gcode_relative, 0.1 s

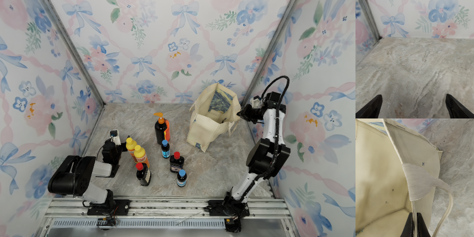R 438 -400 239, 58 41 -70, -21 -76 -61, 4. L 362 311 93, 95 10 -29, 10 -100 -2, 92. Camera -126 -41 889, 63 0 -78, 0 -100 1

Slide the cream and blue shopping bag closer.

T1 G91 G1 X0.9 Y-1.3 Z0.4 A-0.7 B-0.9 C-1.8 S0.0
